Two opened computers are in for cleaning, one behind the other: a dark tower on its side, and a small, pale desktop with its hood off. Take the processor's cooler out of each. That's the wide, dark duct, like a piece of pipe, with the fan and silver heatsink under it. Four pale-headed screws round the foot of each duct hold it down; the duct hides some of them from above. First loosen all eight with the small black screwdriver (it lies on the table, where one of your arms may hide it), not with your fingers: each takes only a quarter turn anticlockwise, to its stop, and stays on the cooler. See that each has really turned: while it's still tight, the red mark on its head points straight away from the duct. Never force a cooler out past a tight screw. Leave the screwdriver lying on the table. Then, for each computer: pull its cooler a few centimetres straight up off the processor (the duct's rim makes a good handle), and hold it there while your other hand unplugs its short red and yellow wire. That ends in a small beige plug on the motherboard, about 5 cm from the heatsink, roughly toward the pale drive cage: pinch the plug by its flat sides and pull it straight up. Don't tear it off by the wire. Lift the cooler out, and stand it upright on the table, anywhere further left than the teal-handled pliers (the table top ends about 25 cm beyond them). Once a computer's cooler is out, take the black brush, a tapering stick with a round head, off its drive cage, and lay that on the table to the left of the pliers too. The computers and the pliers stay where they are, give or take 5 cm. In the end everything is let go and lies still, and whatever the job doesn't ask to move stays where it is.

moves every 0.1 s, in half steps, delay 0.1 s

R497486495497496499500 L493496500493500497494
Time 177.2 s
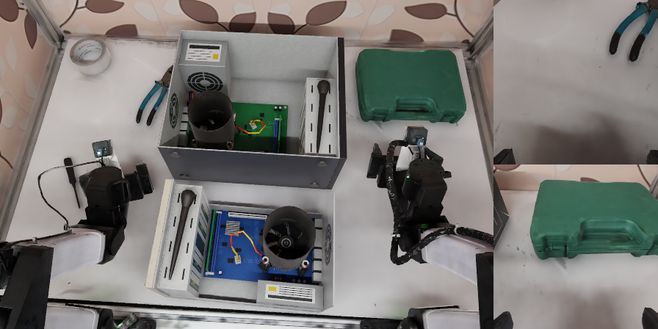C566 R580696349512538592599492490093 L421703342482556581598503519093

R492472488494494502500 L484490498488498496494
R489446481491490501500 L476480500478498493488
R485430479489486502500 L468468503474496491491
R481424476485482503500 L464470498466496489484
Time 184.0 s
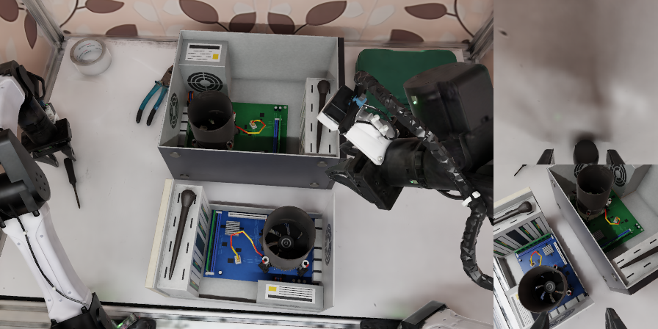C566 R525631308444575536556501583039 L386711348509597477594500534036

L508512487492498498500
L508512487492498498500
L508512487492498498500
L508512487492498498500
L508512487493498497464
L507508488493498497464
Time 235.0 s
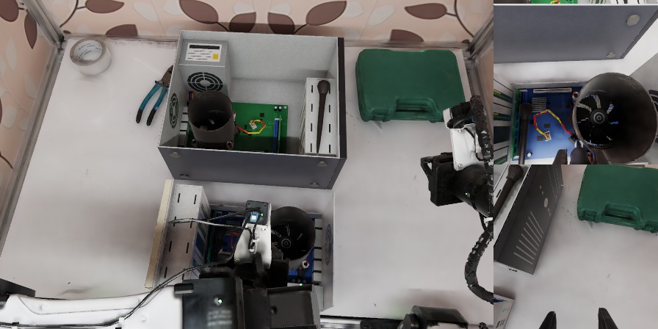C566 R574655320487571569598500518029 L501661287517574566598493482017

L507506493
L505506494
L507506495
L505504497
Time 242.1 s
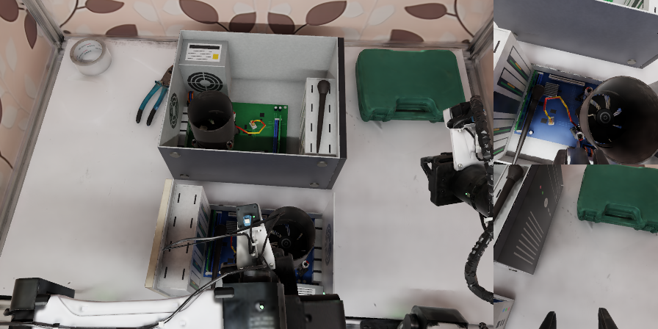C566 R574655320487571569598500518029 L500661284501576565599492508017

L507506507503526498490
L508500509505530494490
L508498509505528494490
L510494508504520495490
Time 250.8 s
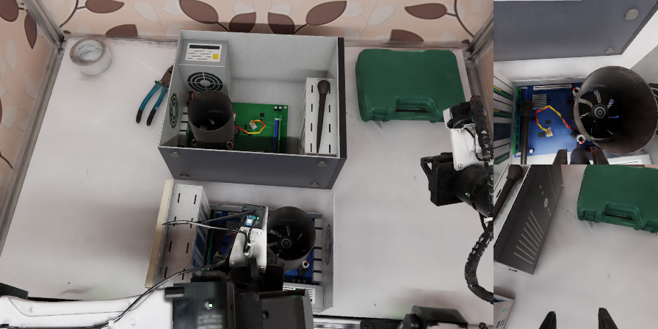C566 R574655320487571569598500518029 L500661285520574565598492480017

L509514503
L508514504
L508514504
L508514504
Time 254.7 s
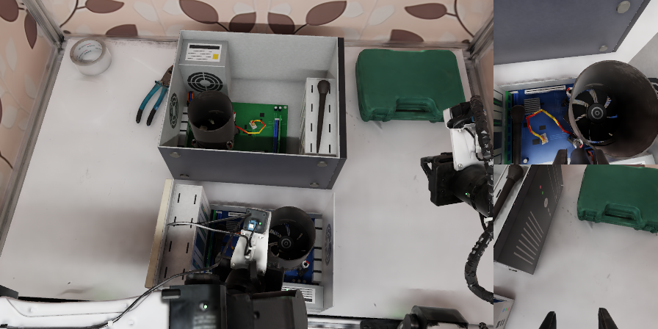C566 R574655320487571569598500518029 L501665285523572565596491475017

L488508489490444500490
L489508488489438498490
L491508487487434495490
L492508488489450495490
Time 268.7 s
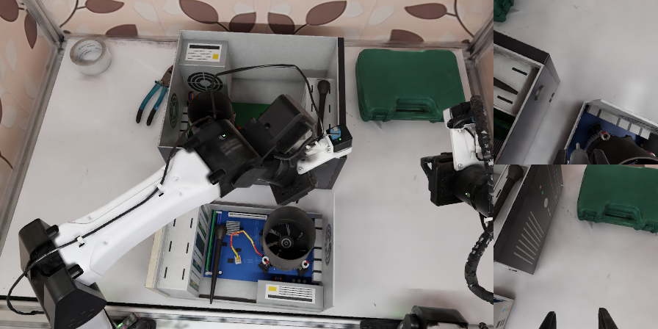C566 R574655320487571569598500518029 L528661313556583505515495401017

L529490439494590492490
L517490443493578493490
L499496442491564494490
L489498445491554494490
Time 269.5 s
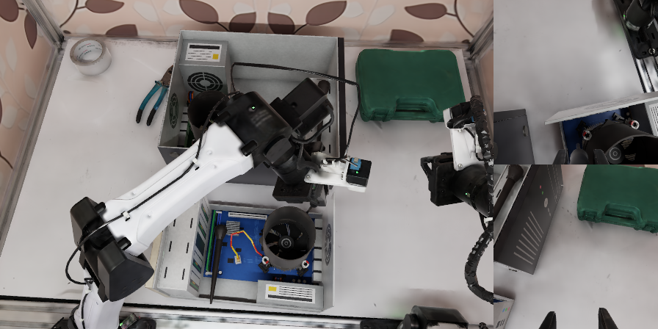C566 R574655320487571569598500518029 L530663304550583477466495406017

L504498481490512492490
L504496481490510492490
L505496482490508492490
L505496482490508492490
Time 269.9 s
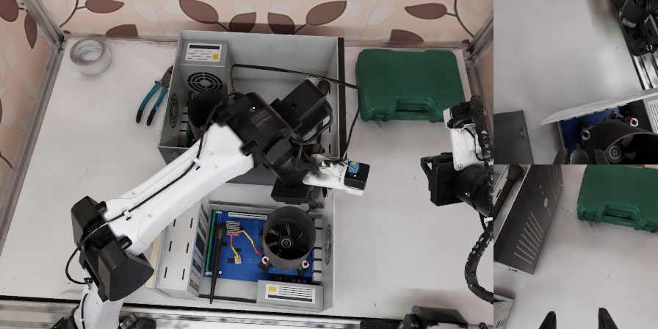C566 R574655320487571569598500518029 L530663303550583476463495407017

L503496483491506494490
L504498488492504496490
L502498492
L502498496
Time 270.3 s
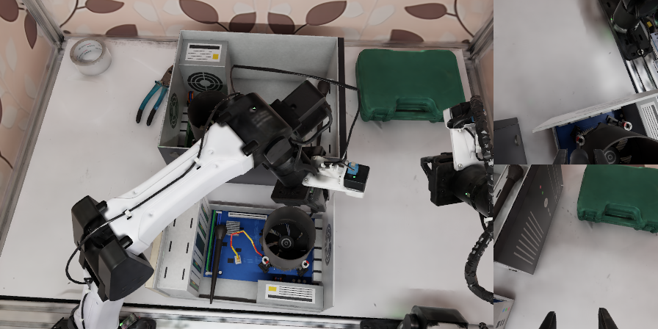C566 R574655320487571569598500518029 L531663301552580471461492408017

hold
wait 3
L498506501
L499510503
L499514503499500498490
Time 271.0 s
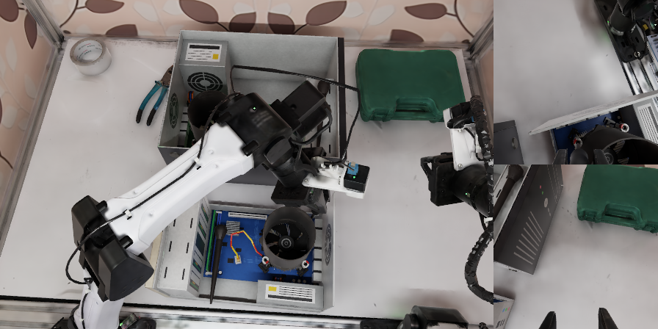C566 R574655320487571569598500518029 L531663301551580470461491409017

L501512504
L503510505501500494490
L503514501
L503518501506500498490
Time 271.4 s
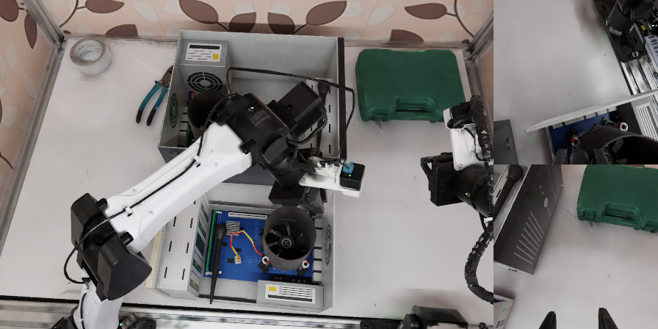C566 R574655320487571569598500518029 L530664301553578468461489408017

L504524502507500500490
L504524502506500501490
L505524504
L505524504505500504490
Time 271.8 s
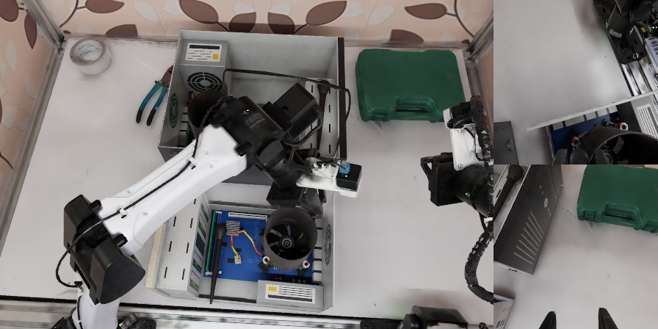C566 R574655320487571569598500518029 L530664301555577468461490408017

L505524504505500504490
L503524508506474505490
L502524513507450507490
L501524516508430509490
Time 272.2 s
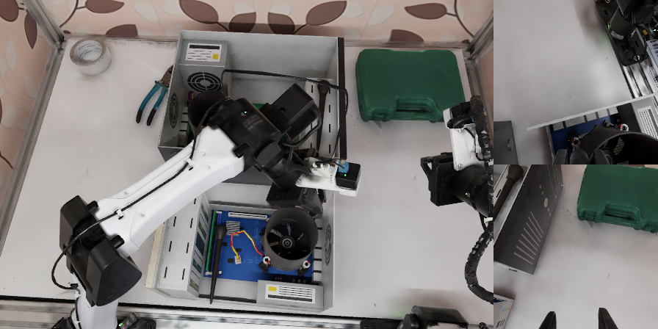C566 R574655320487571569598500518029 L529664301558577473468491406017

L507522522508418512490
L504522524507412514490
L498522526505408514490
L492524524503402515490
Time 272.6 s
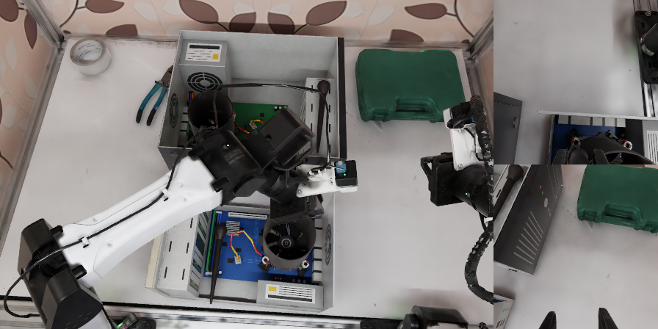C566 R574655320487571569598500518029 L529664302561579496503493400017

L487524523503398515490
L483522521503398515490
L478522517503398515490
L473522514501398516490
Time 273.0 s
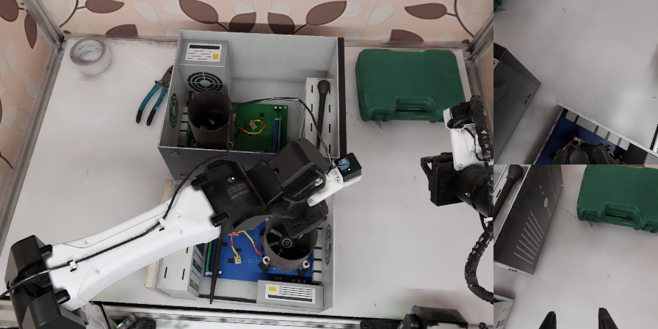C566 R574655320487571569598500518029 L530664303554581523544495410017

L471522510500400514490
L475522505500400514490
L476522500499402513490
L476522497499402513490
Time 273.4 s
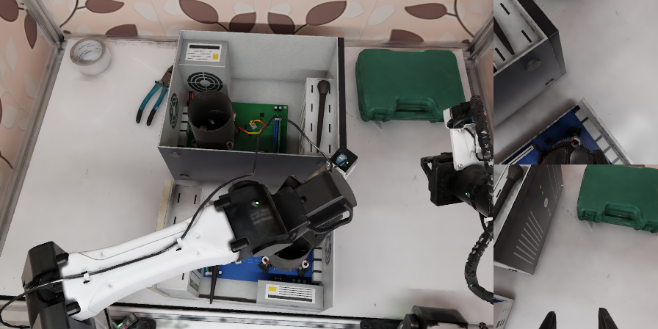C566 R574655320487571569598500518029 L529664305536582544579499438017

L476522492501402512490
L476518490500416510490
L478516486500430507490
L479510487499448506490
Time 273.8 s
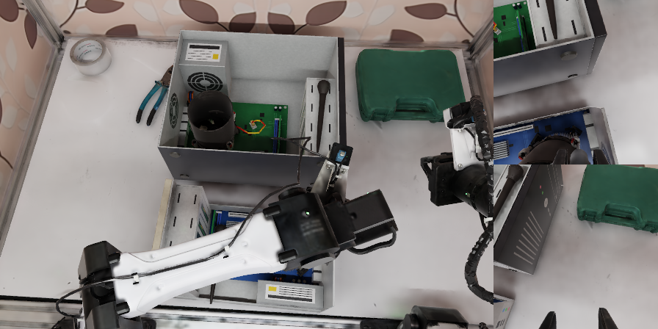C566 R574655320487571569598500518029 L528664305513583555597502474017

L480504489499462506490
L483494490499474506490
L488486489501482504490
L497478499508488504490
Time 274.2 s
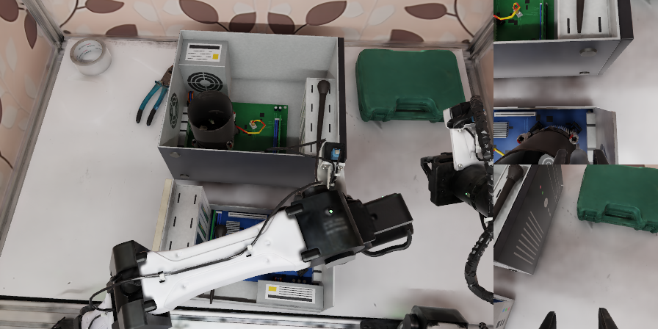C566 R574655320487571569598500518029 L527665304505585553599502488017

L503468512514492503490
L502472513514494503490
L495480511512496504490
L490484510513496505490
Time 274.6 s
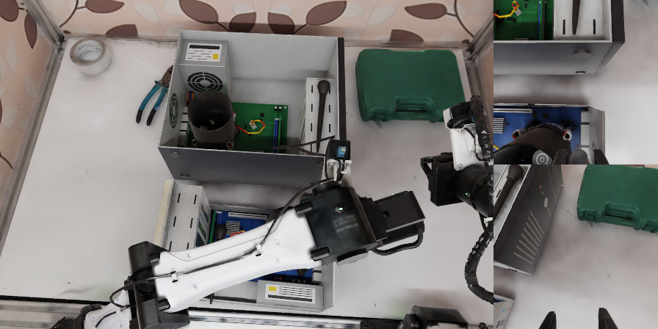C566 R574655320487571569598500518029 L529663305504585553599501490017

L490484510512496504490
L492484510514496503490
L493484512514496503490
L495484511513496501490
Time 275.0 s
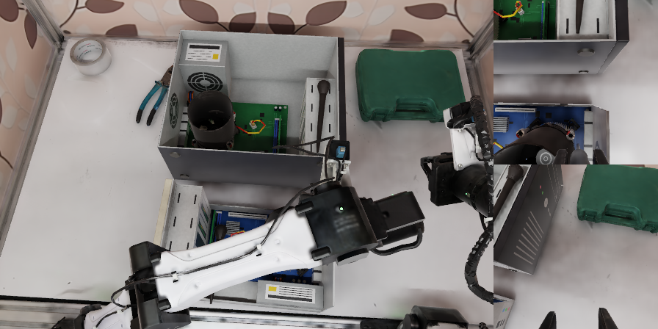C566 R574655320487571569598500518029 L528663305503584554599503490017

L497486507510496500490
L498492504507498500490
hold
hold
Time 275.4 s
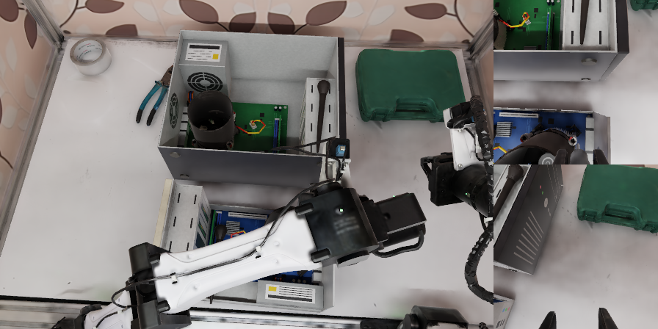C566 R574655320487571569598500518029 L528661306502582558600503492017

hold
hold
hold
hold
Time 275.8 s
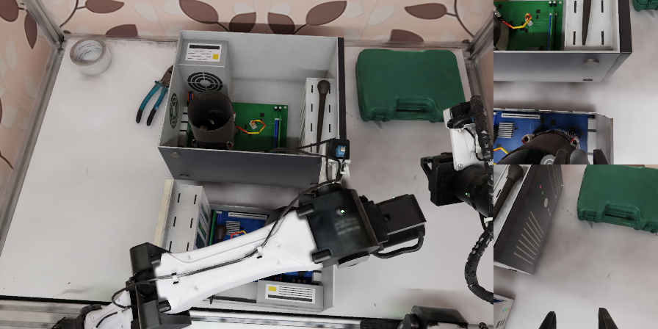C566 R574655320487571569598500518029 L527661306501582558600505492017

L502496499
L502494499
L502494499
L502496499
L498466508500516493490
L495436518502532489490
L494396516503552486490
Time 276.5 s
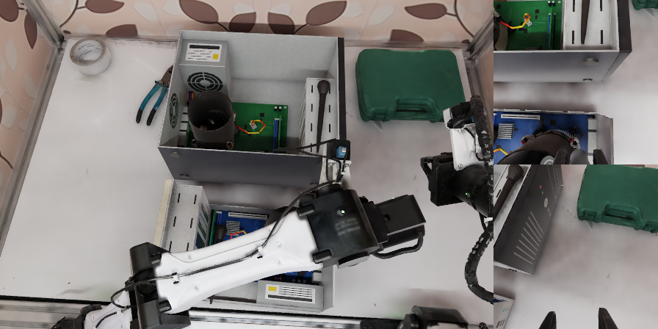C566 R574655320487571569598500518029 L527661306503582557599506487017

L498360516506566484490
L503352512507572486490
L509364506509576492490
L492398520508572497490
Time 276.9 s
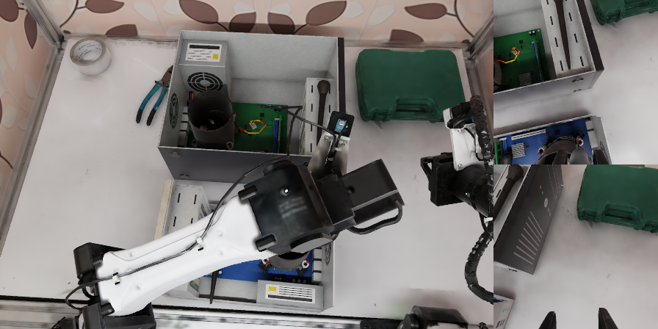C566 R574655320487571569598500518029 L527640309527578556591498459017

L466432535506568505490
L437466557504562509490
L429476570506560505490
L430480574506560501490
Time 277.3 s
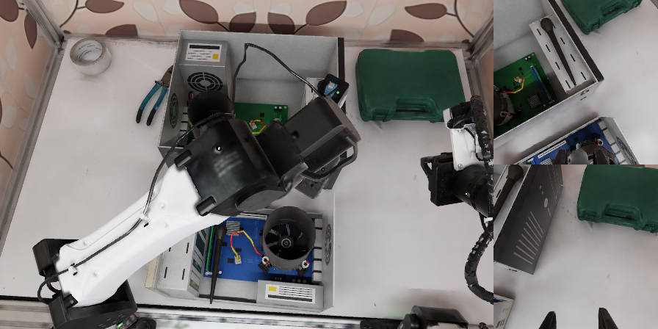C566 R574655320487571569598500518029 L516635319534581548579504438017

L439476573509562496490
L444472574511564495490
L445476572511564495490
L451486563511564495490
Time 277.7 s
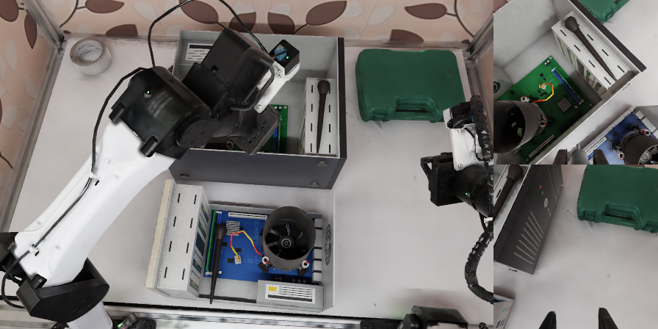C566 R574655320487571569598500518029 L501634335540582541565506424017

L461498553508566494490
L487544531503568498490
L507580514499568498490
L521600498498566497490
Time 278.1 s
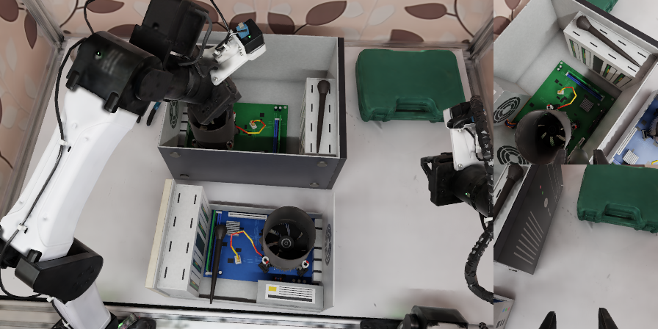C566 R574655320487571569598500518029 L492640342547583531545507411017

L525590498502562492490
L522558507509552484490
L517536515512542482490
L513526523512532482490
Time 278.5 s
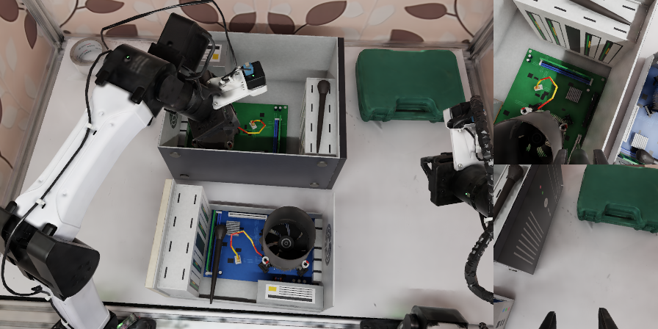C566 R574655320487571569598500518029 L492656341550585515524504403017

L508524526510524483490
L505524528507518486490
L502528528503514486490
L507520522501510487490
